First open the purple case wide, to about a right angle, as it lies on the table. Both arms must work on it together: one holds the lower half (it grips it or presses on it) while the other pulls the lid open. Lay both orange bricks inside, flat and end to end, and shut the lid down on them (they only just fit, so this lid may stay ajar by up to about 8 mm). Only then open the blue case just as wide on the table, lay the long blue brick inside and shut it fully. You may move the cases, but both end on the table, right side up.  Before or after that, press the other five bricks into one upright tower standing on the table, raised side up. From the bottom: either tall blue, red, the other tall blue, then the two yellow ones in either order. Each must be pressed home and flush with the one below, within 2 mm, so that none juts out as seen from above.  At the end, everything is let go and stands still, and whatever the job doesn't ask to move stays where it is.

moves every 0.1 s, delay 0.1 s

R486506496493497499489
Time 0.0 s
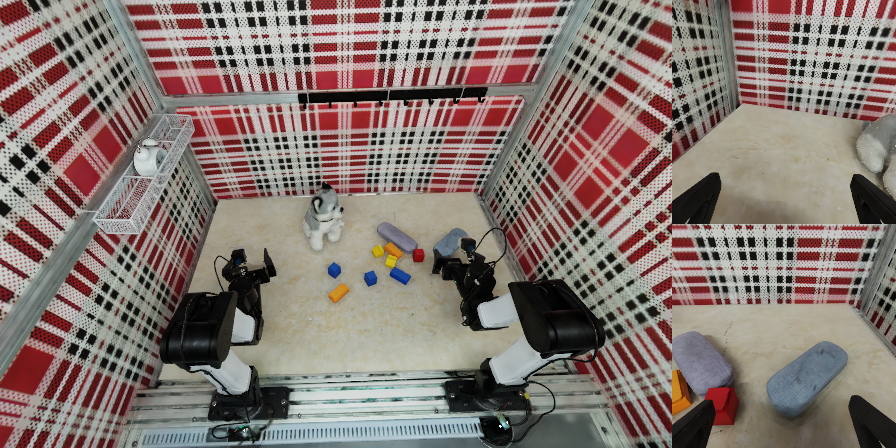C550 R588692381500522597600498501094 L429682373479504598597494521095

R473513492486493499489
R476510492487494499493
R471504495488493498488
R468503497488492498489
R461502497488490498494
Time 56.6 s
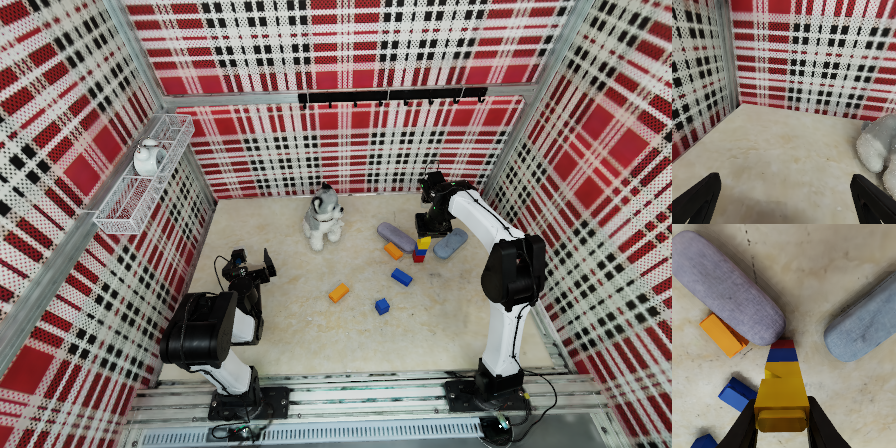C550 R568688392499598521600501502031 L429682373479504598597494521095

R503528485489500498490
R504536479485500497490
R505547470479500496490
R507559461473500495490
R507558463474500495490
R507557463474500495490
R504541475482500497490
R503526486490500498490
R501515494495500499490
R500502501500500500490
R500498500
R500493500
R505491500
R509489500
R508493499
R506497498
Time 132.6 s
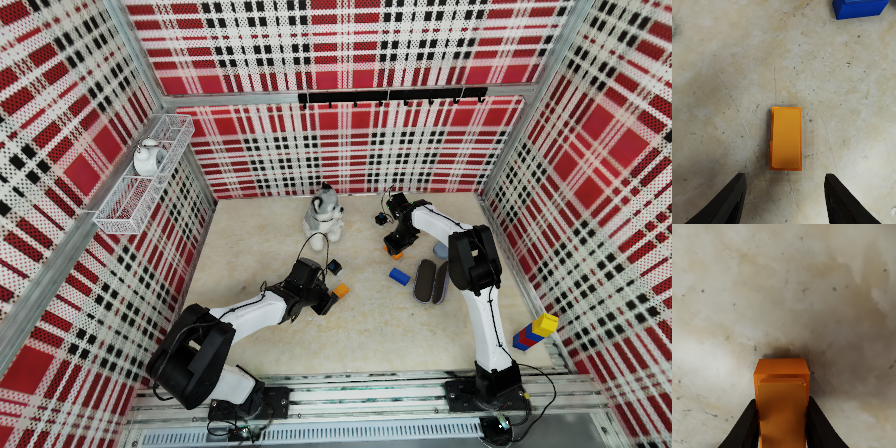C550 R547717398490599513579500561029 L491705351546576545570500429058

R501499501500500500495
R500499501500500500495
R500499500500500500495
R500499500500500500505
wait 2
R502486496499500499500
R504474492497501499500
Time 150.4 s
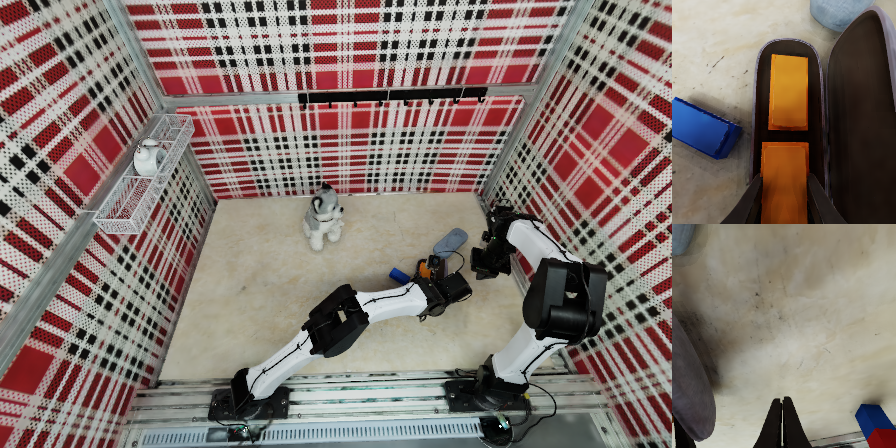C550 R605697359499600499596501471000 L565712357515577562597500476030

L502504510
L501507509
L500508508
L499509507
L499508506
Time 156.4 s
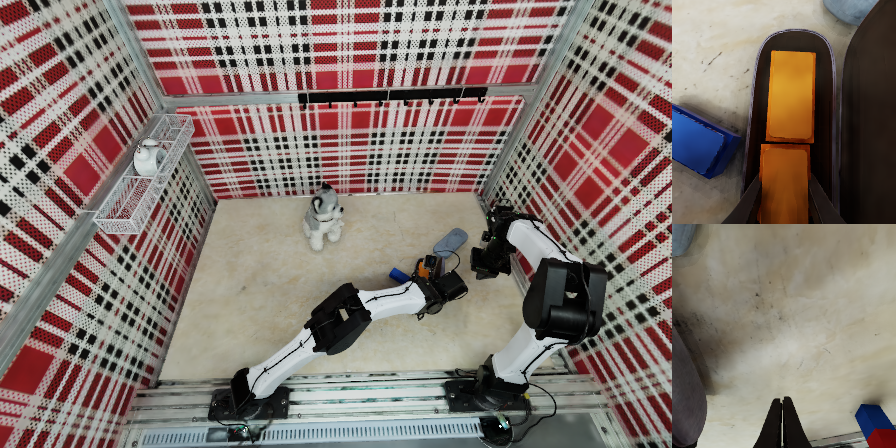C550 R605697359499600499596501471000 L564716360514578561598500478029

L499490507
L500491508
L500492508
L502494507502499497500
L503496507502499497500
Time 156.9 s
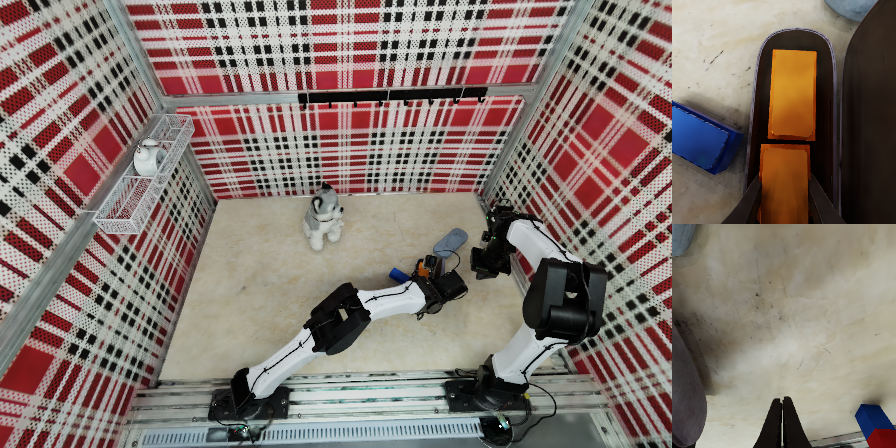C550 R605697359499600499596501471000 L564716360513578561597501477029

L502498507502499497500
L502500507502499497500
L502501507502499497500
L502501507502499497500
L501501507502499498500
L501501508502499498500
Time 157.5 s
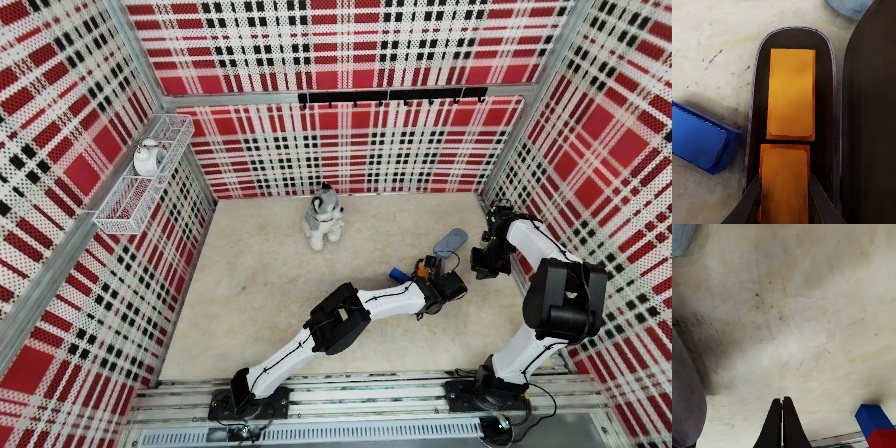C550 R605697359499600499596501471000 L564716360514578561597501477030

L501501507502499498514
L501501507502499498510
L501501507502498498507
L499505506
L499505506
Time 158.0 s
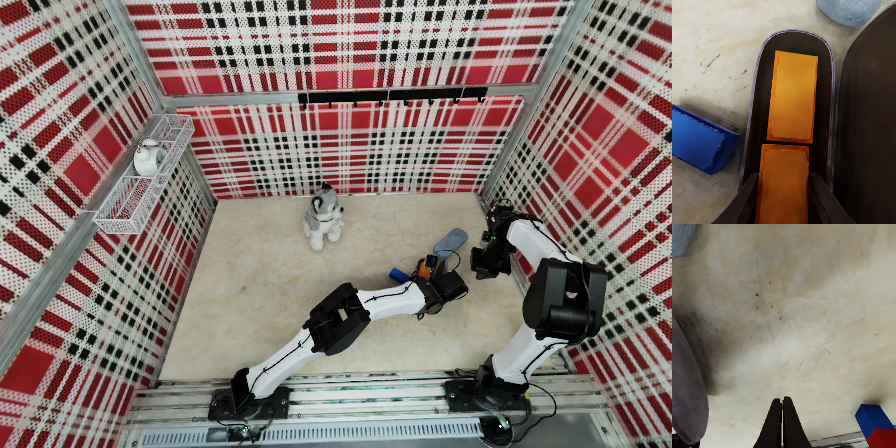C550 R605697359499600499596501471000 L565715360515578561597500476037

L499505506
L499505506
L499505505
L499505505
L498505504
L498506503
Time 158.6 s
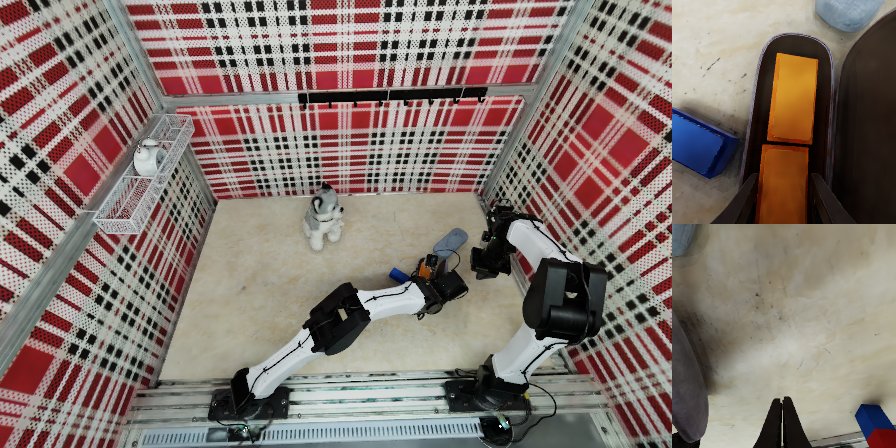C550 R605697359499600499596501471000 L565714360516577562597498476038

L497506502
L497507501
L497507500
L497507500
L497507500
R492490503497501500500 L497504500
R485481505494502501500 L497501500
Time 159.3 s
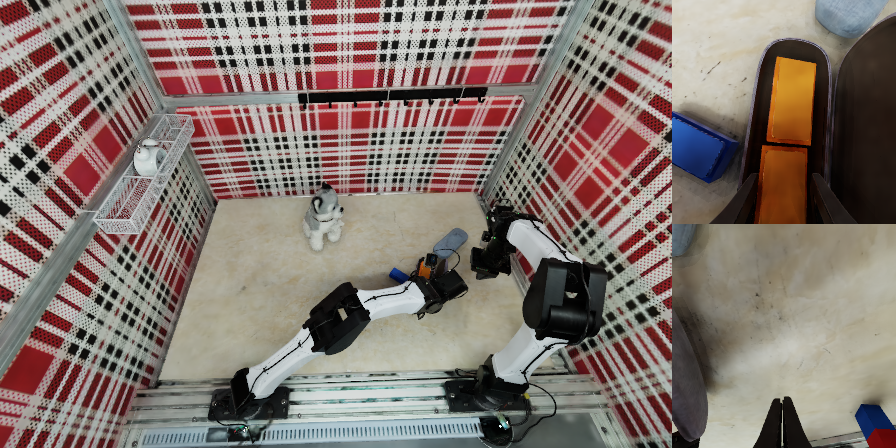C550 R605697359499600499596501471000 L565714361517576563597498477039

R479479516494503501500 L497501500
R474484520494503500500 L497501500
R473490521494504500500 L497501500
R481496511494504500500 L497501500
R482500513496504500500 L497502500
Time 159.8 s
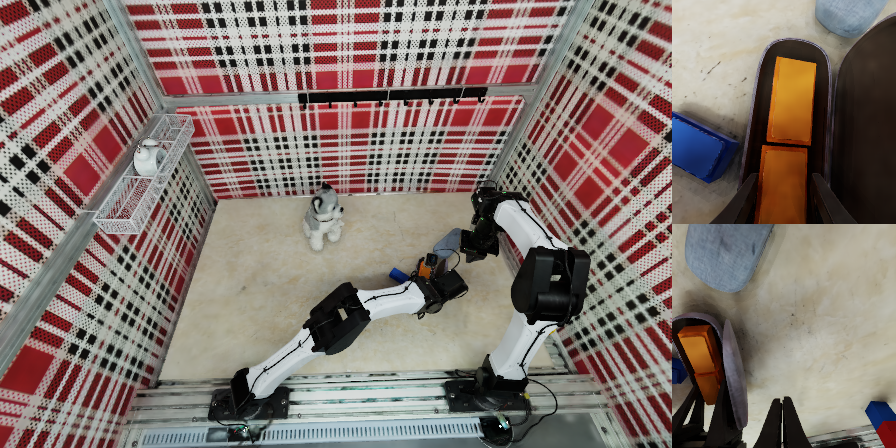C550 R596690371499600499595500470000 L565714361516576563597498477039

R481503517497503500500 L497502500
R475505526499503500500 L497501500
R479505520 L497502500
R480510518 L497501500
R481514520499503500500 L498501500
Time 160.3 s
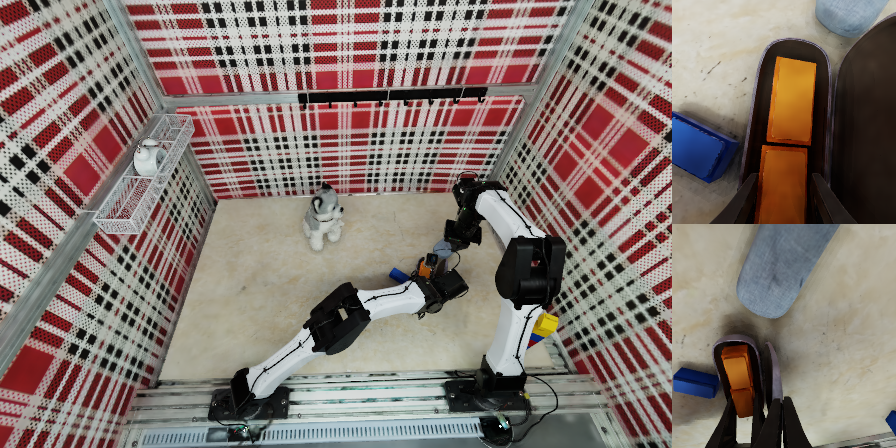C550 R588691381499600499595501468000 L565714361516576563597498477039

R479517523 L498501500
R477525524500501500500
R478528525502501500500 L498501500
R484524521
R486526520503502500500
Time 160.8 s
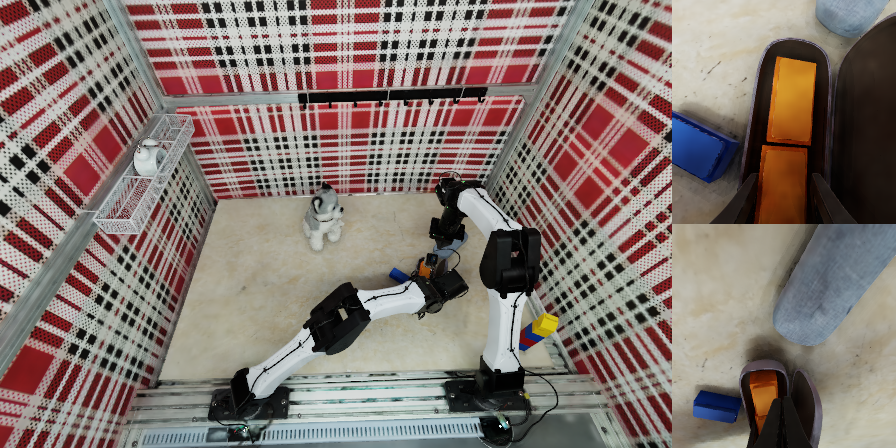C550 R580699389499600498595500468000 L565714361516576563597498477039

R488527518504502500500
R490522513503501500500
R492524506
R494527498
R496527495
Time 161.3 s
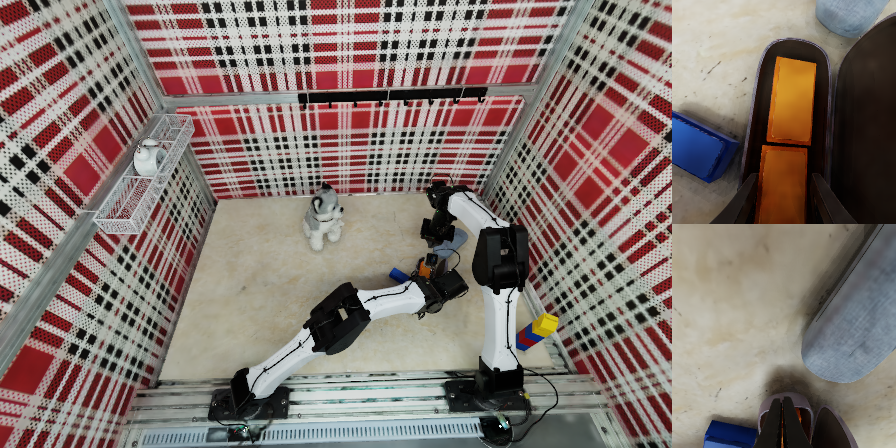C550 R577707394499600503594502467000 L565714361516576563597498477039

R496524494
R496520495498500499500
R497519493
R497516493
R498515490497500499500
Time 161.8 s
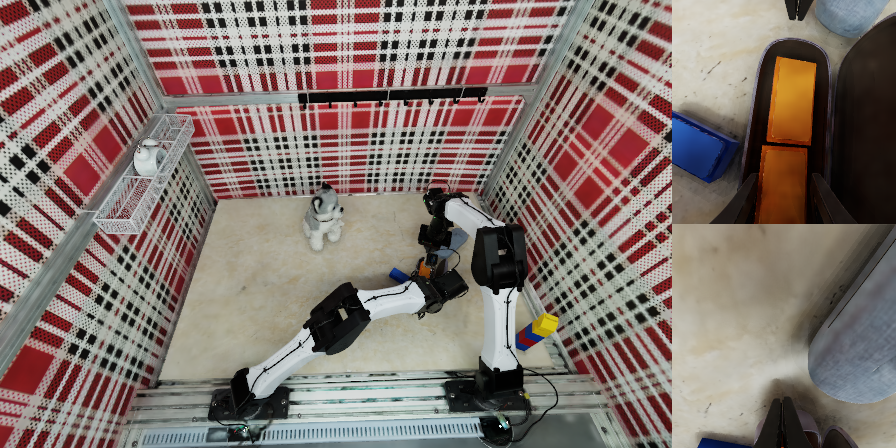C550 R576712393499600502594502467000 L565714361516576563597498477039

R498512488497501499500
R497510489497500499500
R497507489
R497504490
R498504490 L499501500500500501495
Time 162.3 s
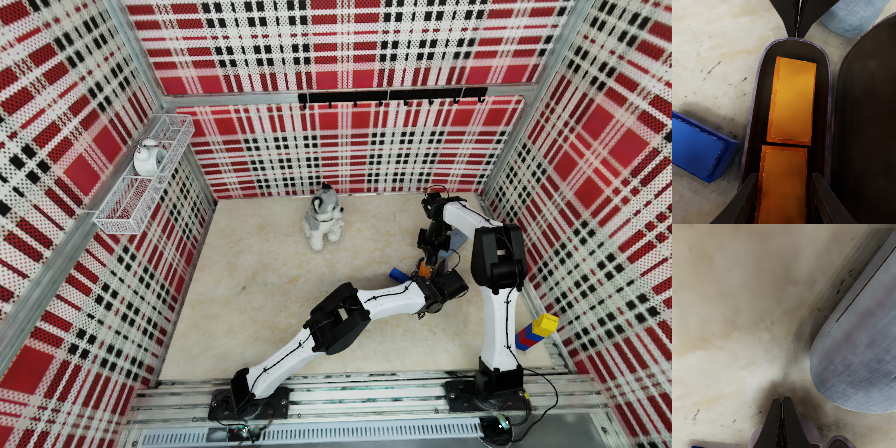C550 R575715391499600500594501467000 L565714361516576563597498477039

R498501493 L498501500500500501495
R498497495 L500499500500501500490
R498497495 L504498498500501499490
R499497494 L506496498500501498490
R500500500 L500500500500500500490
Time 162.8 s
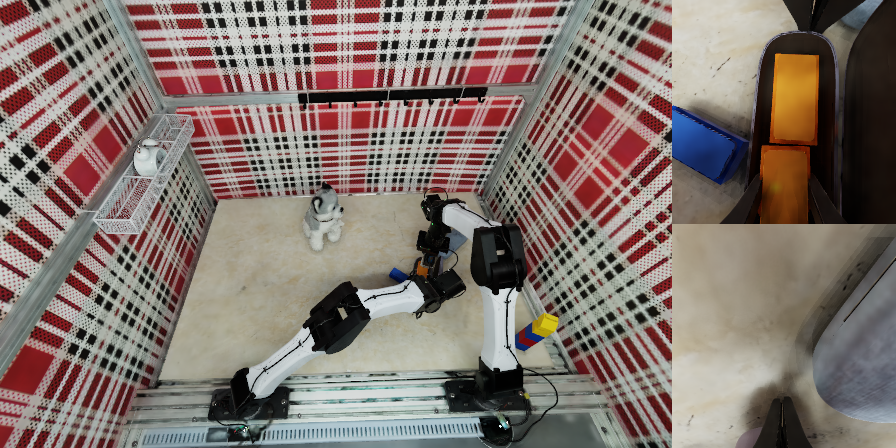C550 R575717390499600500594501467000 L563716362513577562598501478030

L500500500500500500490
L500500500500500500495
L500500500500500500495
L500500500500500500495
R500499499 L501497500500502500505
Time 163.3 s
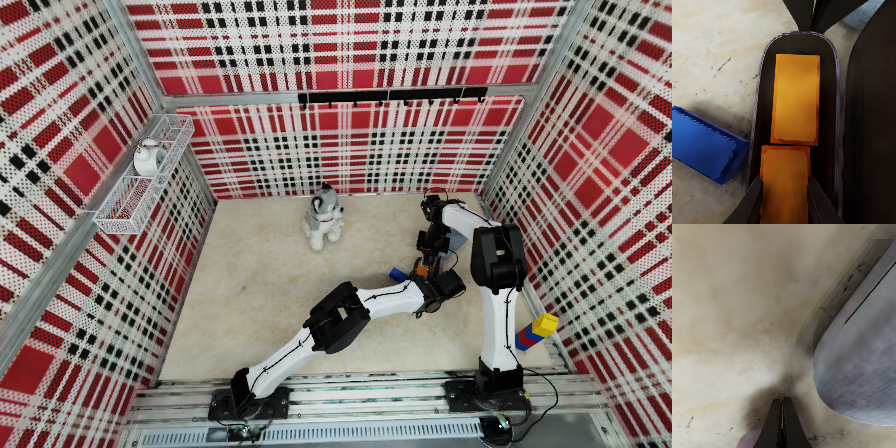C550 R575717391499600500594501467000 L563716362513577563598501479029

R499498498 L501494499500503499500
R499498498 L502493501500504499500
R499499498 L503492501500506498500
R499499498 L504492503499508498500
R499499498 L506492503499509498500
R500499498 L507492504499507498500
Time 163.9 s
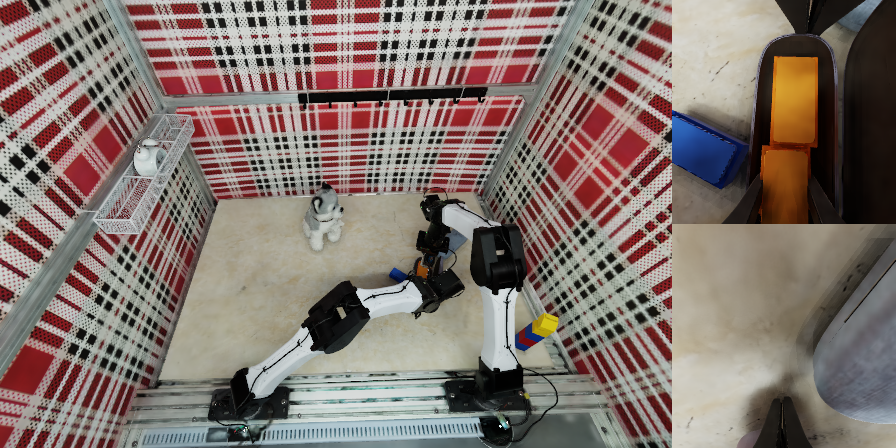C550 R575717391500600500594500467000 L563716362515576563597501476029

R499499498 L507493504499506498500
R499499498 L507493502499504497500
R499499498 L507493502499504497500
R499499499 L506493501499503497500
L506493501499503497500
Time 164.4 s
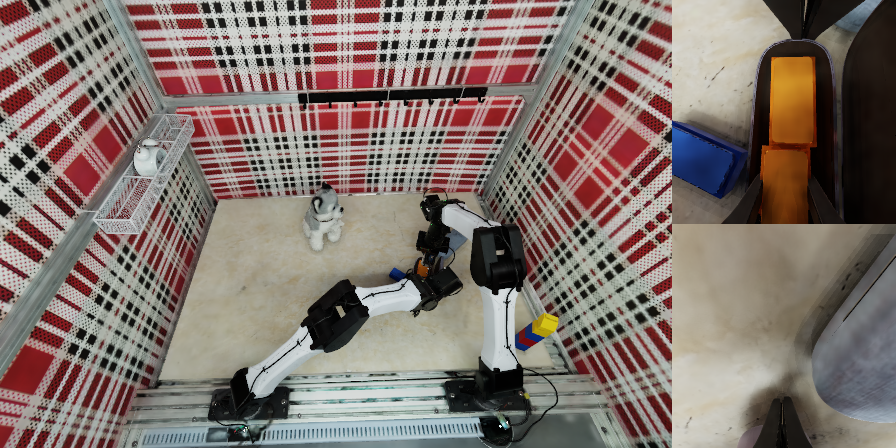C550 R575717390500600500594500467000 L563716363516577562596502473029

L506493501499503497500
L506493501499503497500
L506493501499503497500
L506493501499502497500
L506493501499502497500
L506493501499502497500
L505493500499502497514
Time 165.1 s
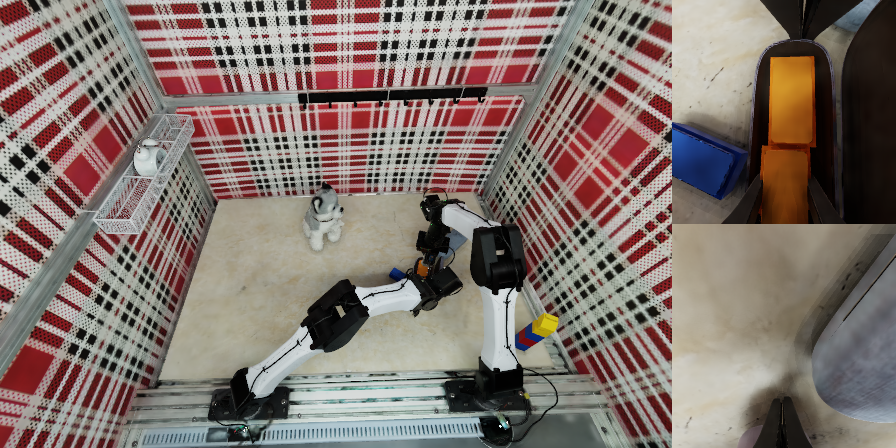C550 R575717390500600500594500467000 L563716363516577562596502472029

L504493499499502497510
L503493499499502497506
L499495500
L499495500
L499495500
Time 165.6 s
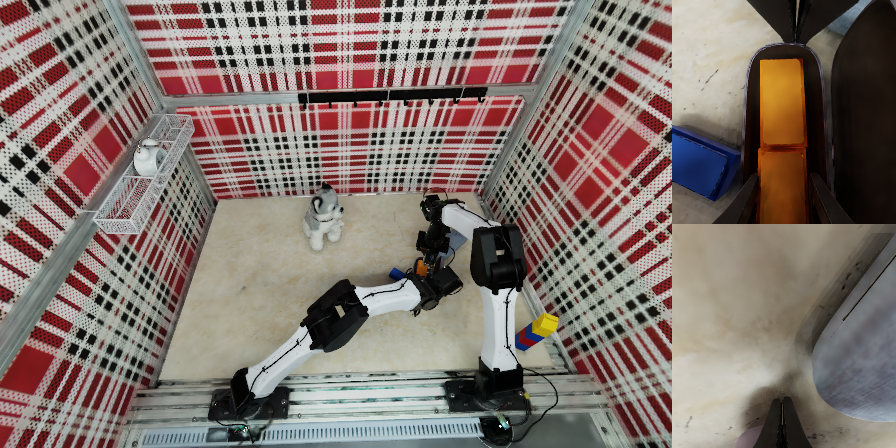C550 R575717390500600500594500467000 L564715363519577562596500471036

L496484498499501501500
L493474497498501503500
R502486496497500500500 L494459498498501502500
R504474493495500500500 L497444499500501500500
R505459499 L496431501502500495500
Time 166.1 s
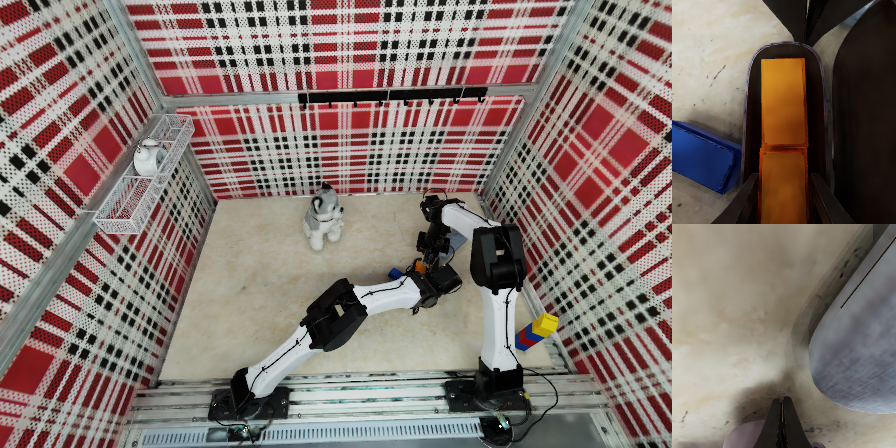C550 R575715388500600497594499467000 L562714363515579559596504471038

R505452505502500500500 L495420501504500491500
R505465505 L500428499504501489500
R508466500505500500500 L494437499505501488500
R510466496506500500500 L487454498504501489500
R510468498507499501500 L486466497503501491500
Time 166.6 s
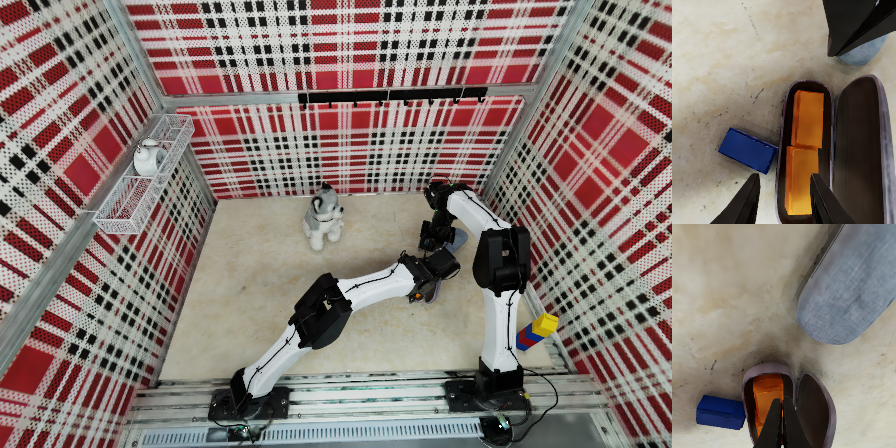C550 R575700387500600496594499467000 L555699364514579560596503473038

R512471489507499500500 L486465501503501489500
R516478479505499500500 L487461502504501488500
R518485473 L485461500504501488500
R520495473504499500500 L482460501505501488500
R521504474505499499500 L480462501505501489500
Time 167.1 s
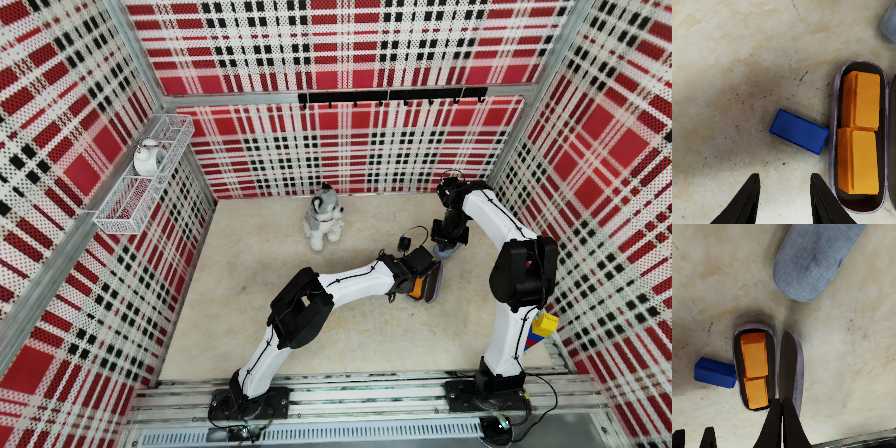C550 R579688378499600501595501468000 L540699364511581557597504476038

R519511477505499499500 L482465501505501489500
R516518483504499499500 L481465502505501489500
R514524487503499499500 L480466502505502489500
R514528486500500499500 L479467501505502490500
R511521496 L478467502506502490500
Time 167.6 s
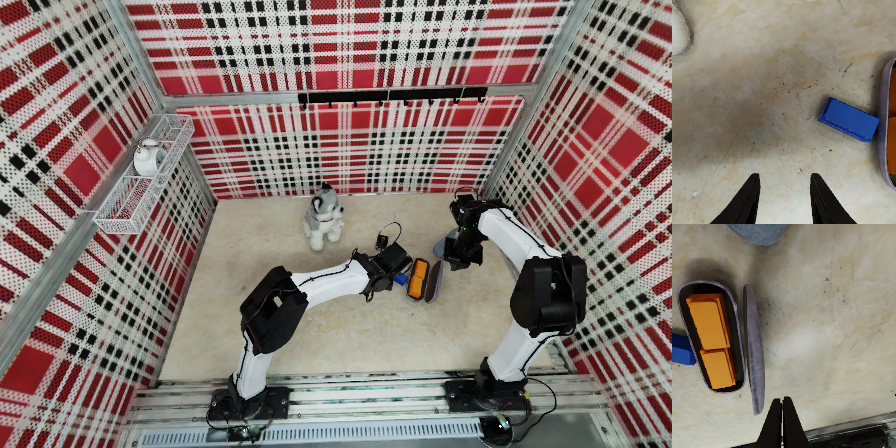C550 R585692362499600497595500468000 L524697363509582557598504479038

R508511506504500500500 L478468503506502490500
R506505513506500500500 L478470502506502490500
R505504513506500500500 L477470503506502491500
R505504511505500499500 L476470503506503491500
R504505510504500499500 L476471503506503491500
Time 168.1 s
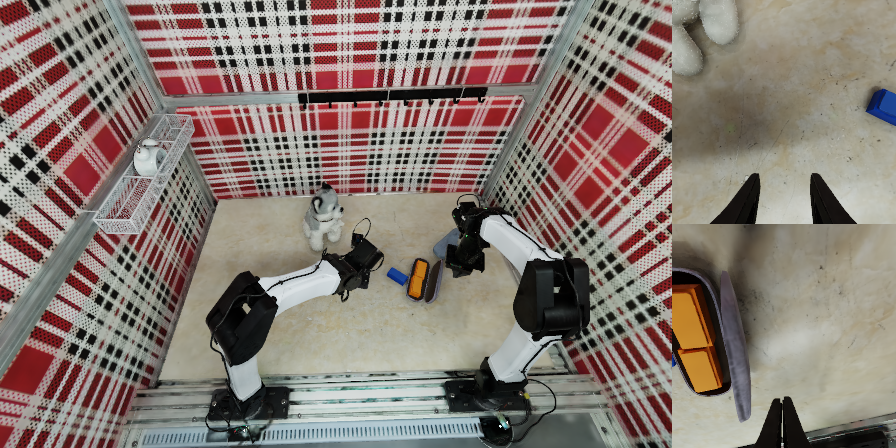C550 R586695359499600496595499468000 L506695363508582556598503482038

R504504509503500499500 L475472504507503491500
R503503507 L475473504507503492500
R503503504 L476473504507504492500
R502503501 L476473505508504492500
R502502500 L475474505508504492500
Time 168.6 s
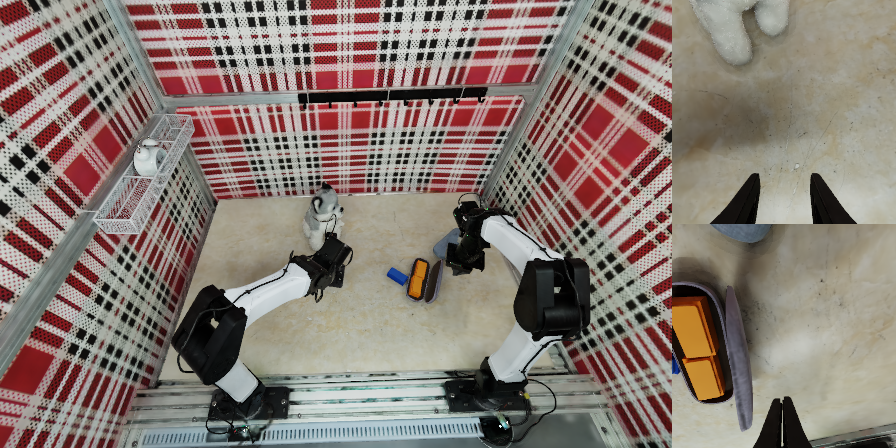C550 R587696362499600500595501468000 L488694362507583556599502485038

R501503499 L474475505508504493500
R501502499 L474475506509505493500
R501502499 L474475507509505494500
R500502499 L475476507509506494500
R500502499 L475476508510505495500
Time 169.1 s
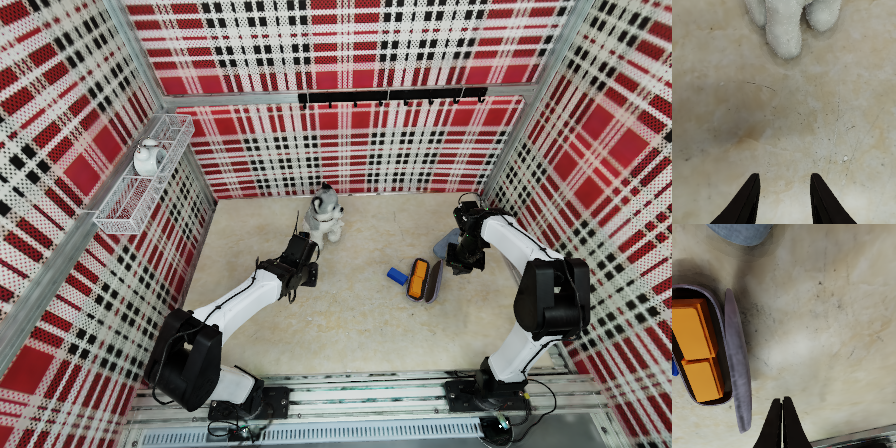C550 R587696362500600500595500468000 L470692362506583556599501488038

L476477507510505495500
L480477508510505495500
L487477509511506496500
L493478510511506496500
L497479509510505497500
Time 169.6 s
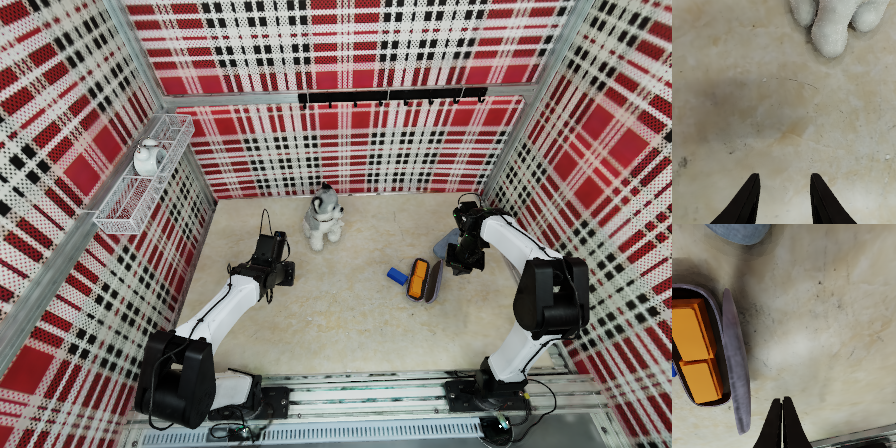C550 R587696362500600499595500468000 L455691362505582557600500491038

L498478510510504497500
L500477511511503497500
L501477510511503497500
L502477510511503497500
L502478510511503497500
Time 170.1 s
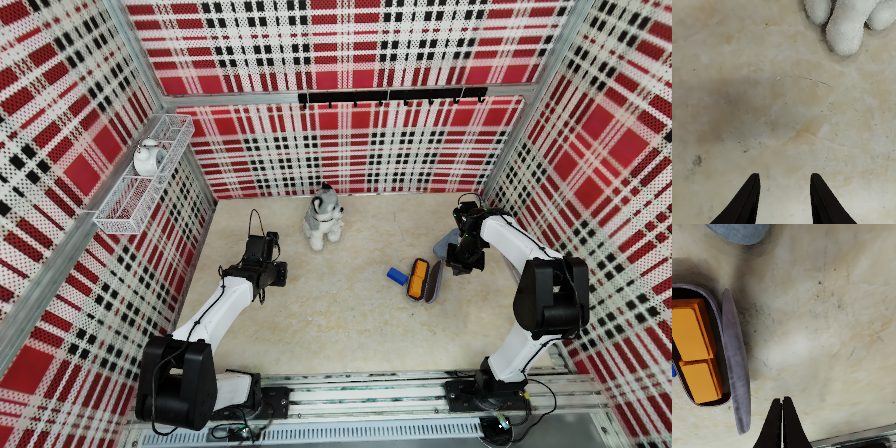C550 R587696362500600499595500468000 L450692362504582557600501492038

L501478511511503498500
L502478511511503498500
L505477511511503497500
L508477511511503497500
L510477510511504497500
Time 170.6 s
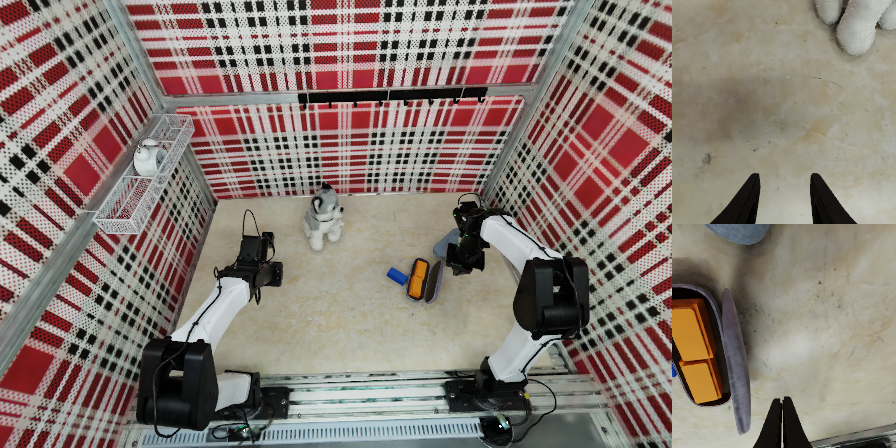C550 R587696362500600499595500468000 L446692362503582557600501493038

L510477510511504497500
L510477510511503497500
L510478510510503497500
L509481510509503498500
L507487508506502498500
L505492505504502499500
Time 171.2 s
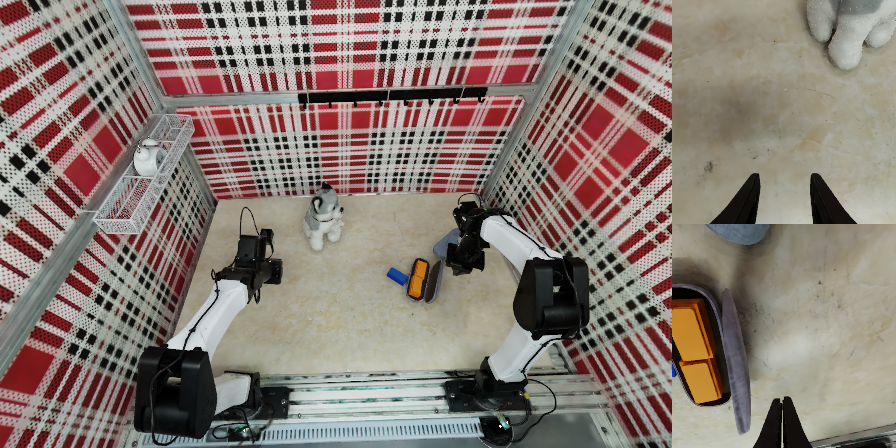C550 R587696362500600499595500468000 L447688363505578562600500492038

L504495503
L502497502
L501498501
hold
hold
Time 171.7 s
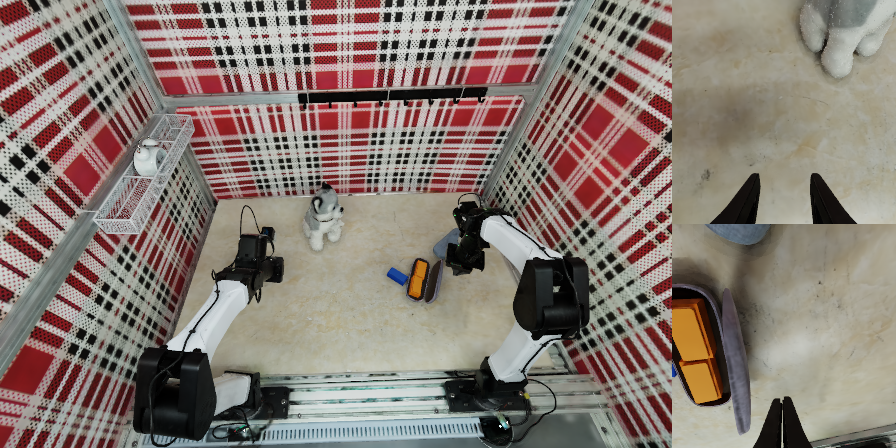C550 R587696362500600499595500468000 L449686364507576564600500490038

R494500496501503501500
R489501493502506501500
R490512496503506501500
R492518503506504501500
R494518506506502501500
R495516506505502501500
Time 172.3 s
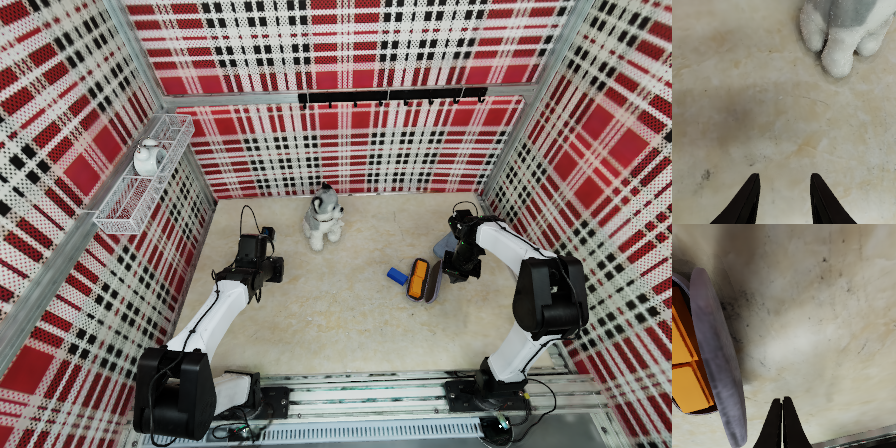C550 R586702358500600496593498464000 L449686364507576564599500490038

R490510508504501501500
R486507508503501501500
R482504509
R480502510
R480499511
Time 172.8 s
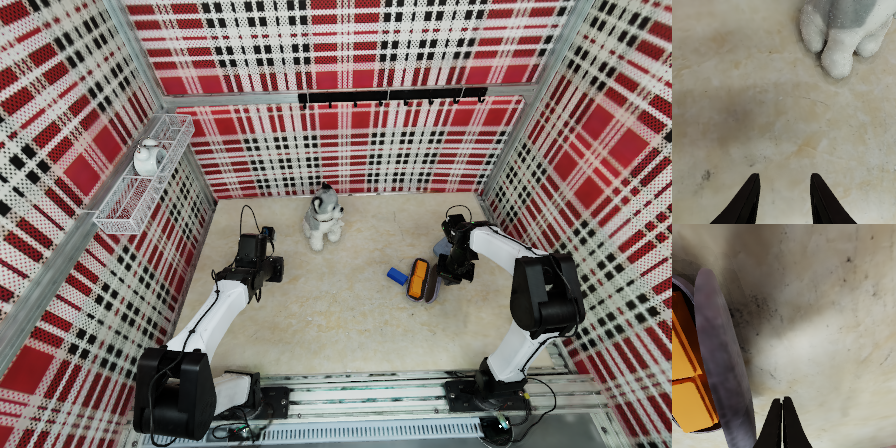C550 R582707359500600498593499464000 L449686364507576565599500490038

R480496513
R480493515503502501500
R480492515502502501500
R479493514
R479494512
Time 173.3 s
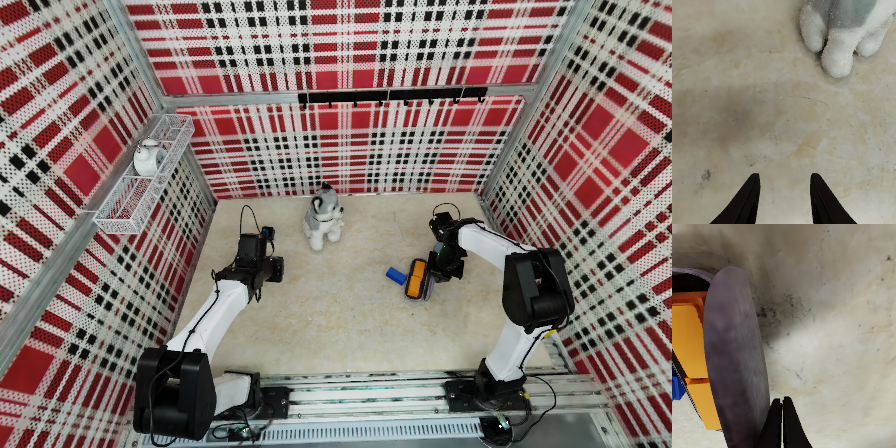C550 R575707362501600498593499463000 L449686364507576564599500490038

R479495511
R480496511
R485496509
R486496509
R486496508
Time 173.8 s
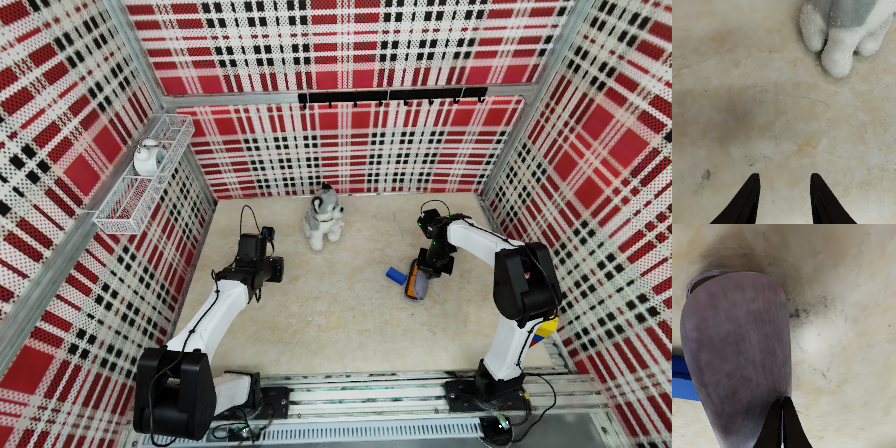C550 R569707365501600498593498463000 L449686364507576564599500490038

R486495509
R487495508
R488495507
R489494507502500502500
R488494507
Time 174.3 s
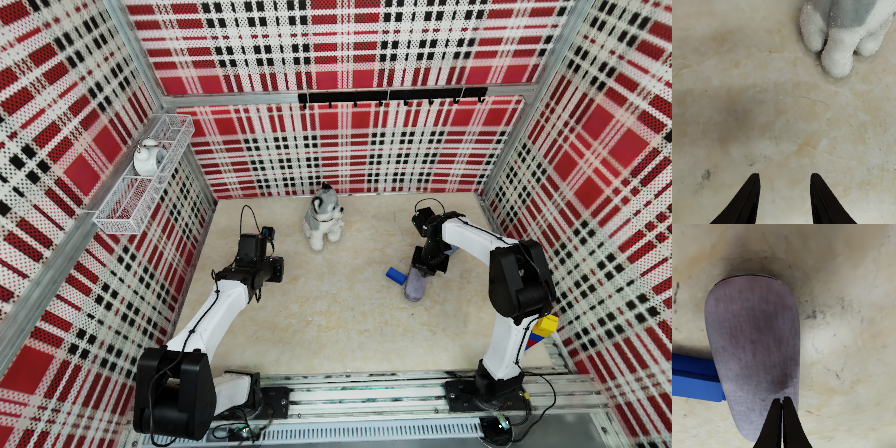C550 R566707366501600498593499463000 L449686364507576564599500490038

R489495506
R491495506
R493496504
R494496504
R494495504
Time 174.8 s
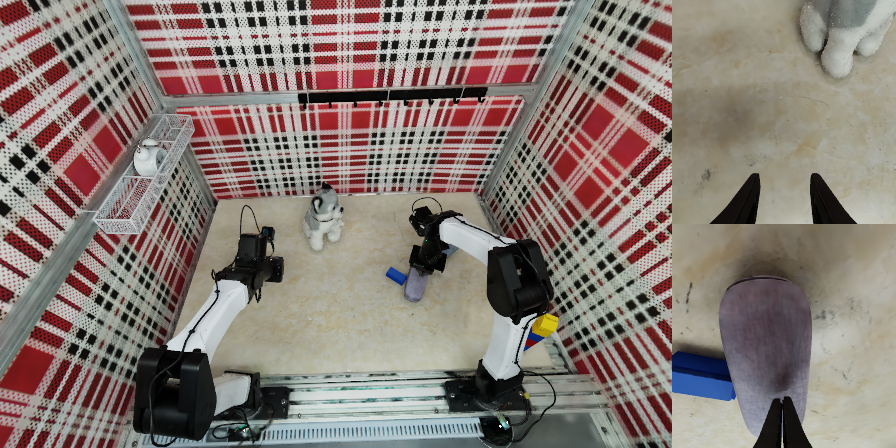C550 R564706367500600499593499463000 L449686364507576564599500490038

R494495504
R495496503
R497498501
hold
hold
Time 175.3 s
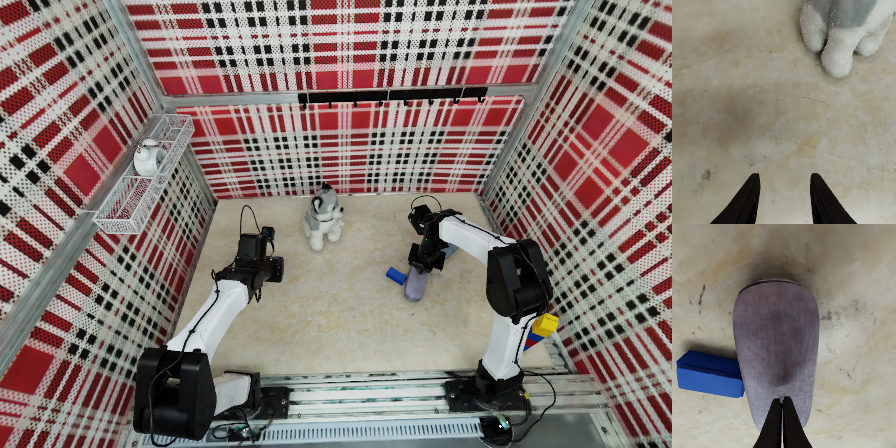C550 R563705368499600500593501463000 L449686364507576564599500490038

hold
hold
R506491506502502498522
R513482511503504496522
R524483522506508495540
R533490528508511492530
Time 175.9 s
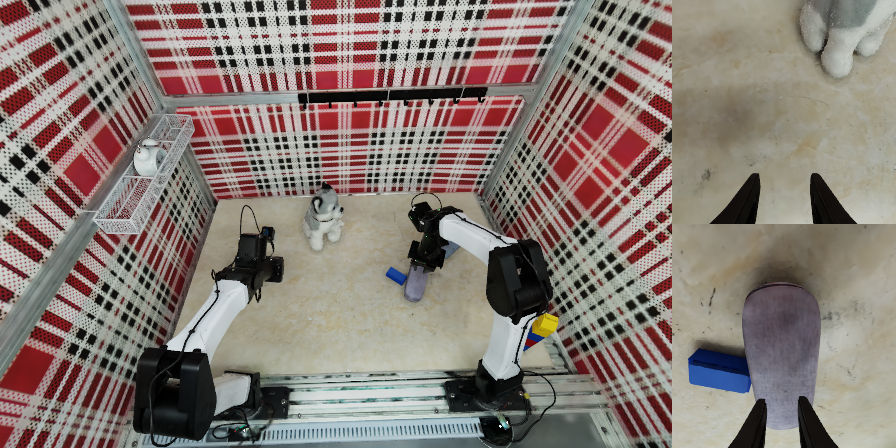C550 R563702370499600502592502462027 L449686364507576564599500490038

R535499524506511492518
R537503525507512491519
R537501529508512491517
R534499530509511492510
R537498534510513491510
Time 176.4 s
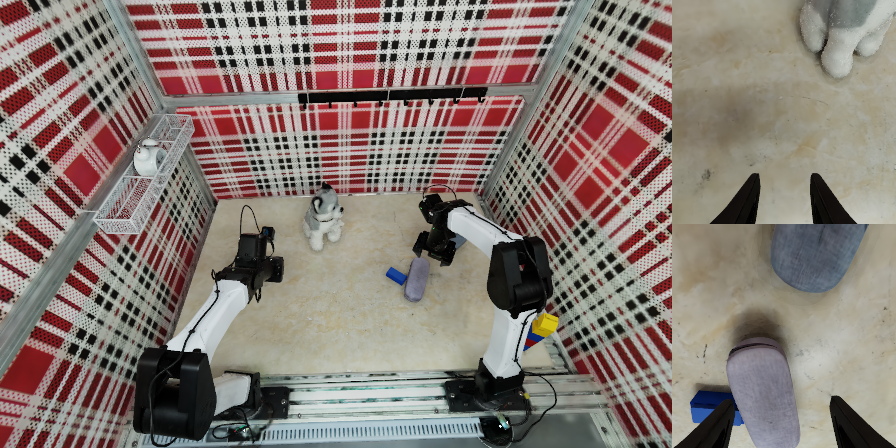C550 R573701379506600507586499450066 L449686364507576564599500490038

R539499534510514491509
R536499531510513491505
R536499530509513491500
R533498527509512492500
R531497526508511492500
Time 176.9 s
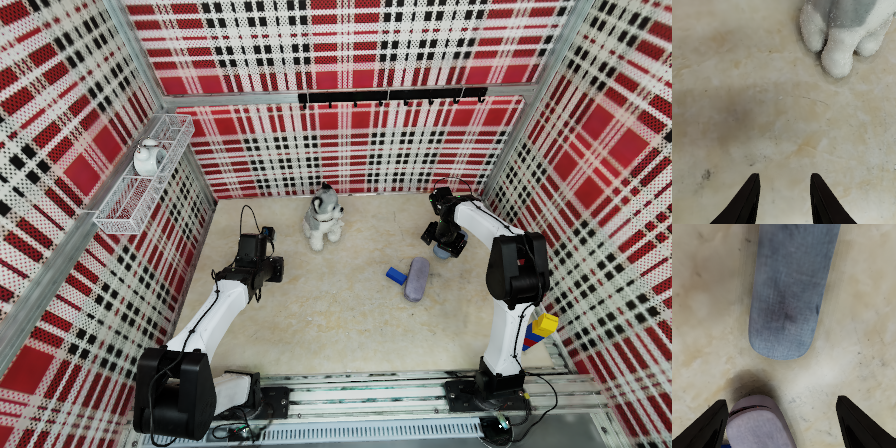C550 R584701389514598514578498437075 L449686364507576564599500490038

R528497522507509493500
R523497517506507494500
R520497515506506495505
R518496513505506495505
R518496514505506495500
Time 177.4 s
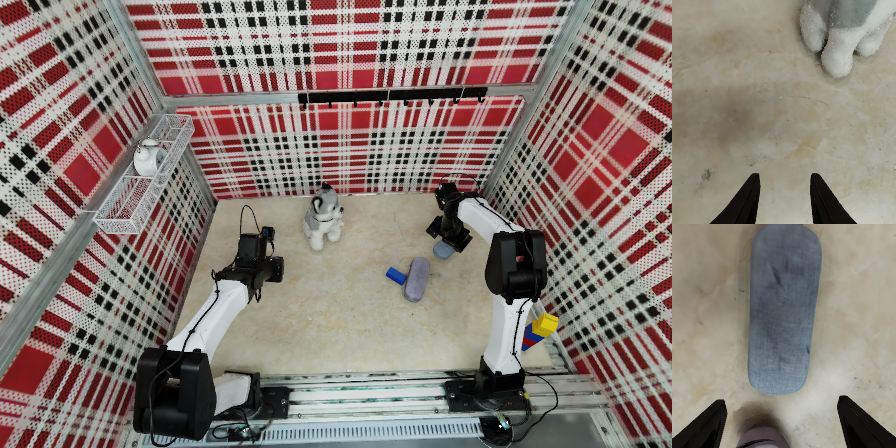C550 R590701395519597518572499431078 L449686364507576564599500490038

R518496513505505495500
R518497511504505496500
R518497511505505496500
R516497512504505496500
R514498509504504496500
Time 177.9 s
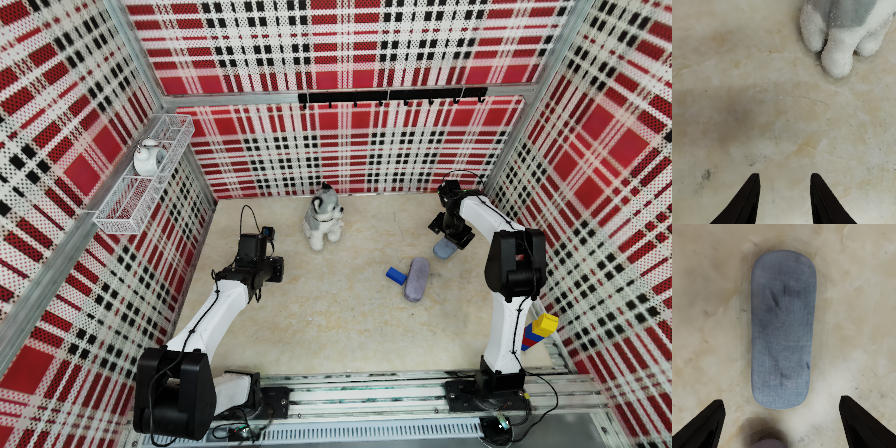C550 R593701398521596520569500428080 L449686364507576564599500490038

R512498507503503496500
R511499504502502496500
R511499504502502496500
R511499504502502496500
R510499504502502497500
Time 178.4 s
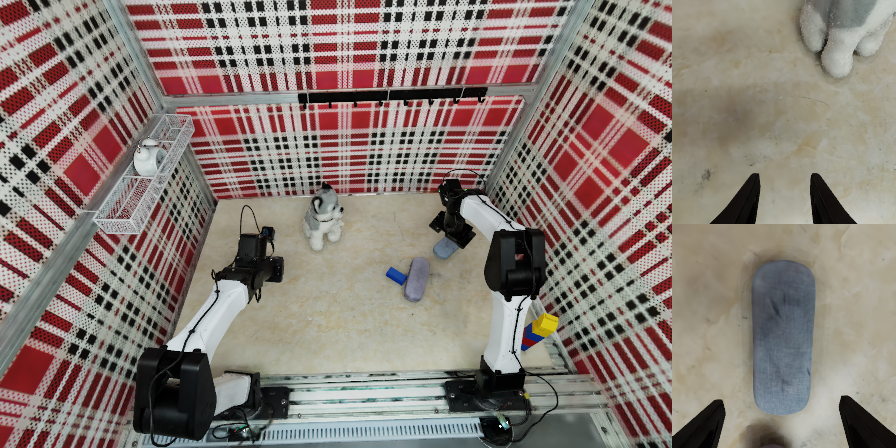C550 R594700399522595521568500427080 L449686364507576564599500490038

R506499503502501498500
R503500502
hold
hold
R499502498
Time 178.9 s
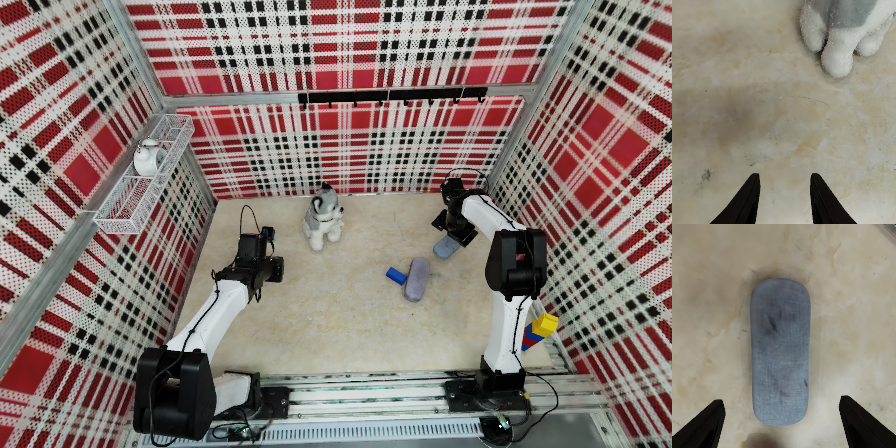C550 R596700401525594523567501426080 L449686364507576564599500490038

R499502497
R499502497
R499502497
R499500498
hold
hold
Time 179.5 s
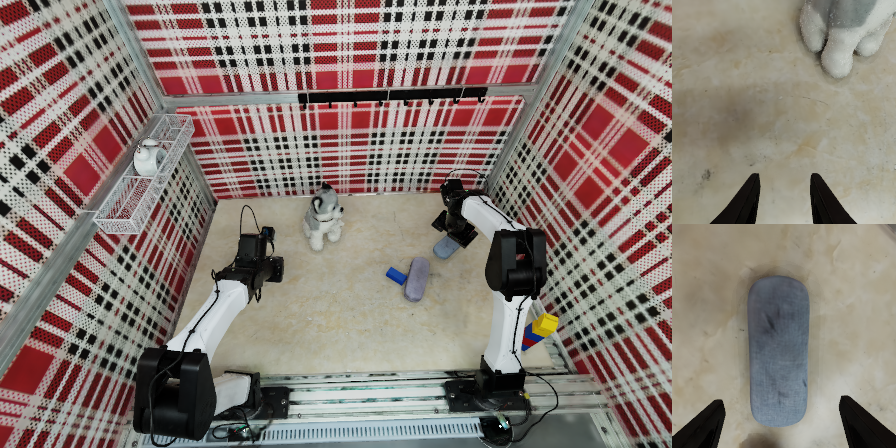C550 R596700400525594522567500426080 L449686364507576564599500490038

hold
R502511506
R505521510
R506525512500501500500
R507529510
R507526508
R505519507
R505516507
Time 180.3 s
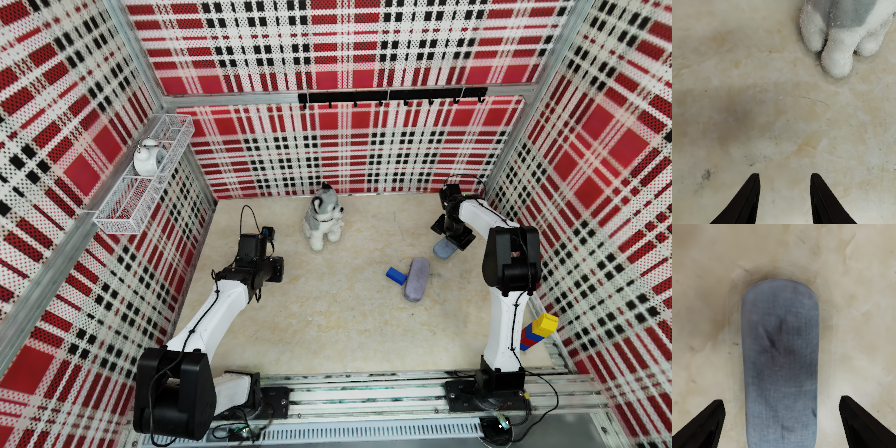C550 R598708403525594522566500425080 L449686364507576564599500490038

R504515506
R504515504
R503514503
R503514503
R503514503
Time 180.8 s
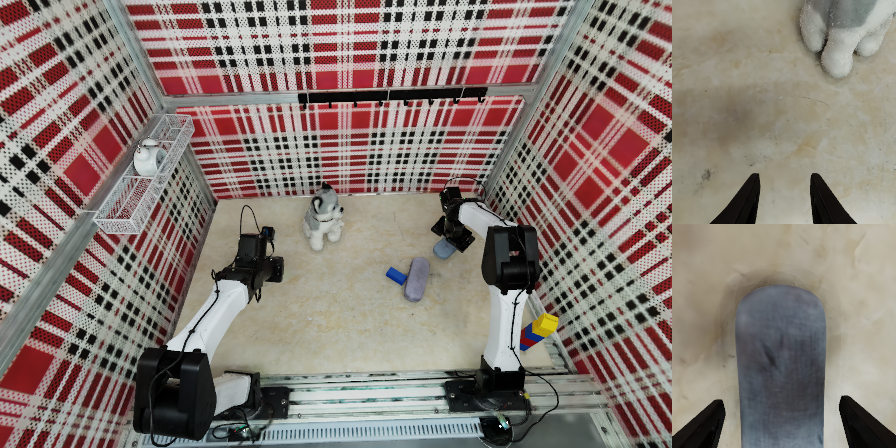C550 R599712404525594523566500425080 L449686364507576564599500490038

R503513502
R503513501
R503511501
R502509502499499500493
R501508501499499501493
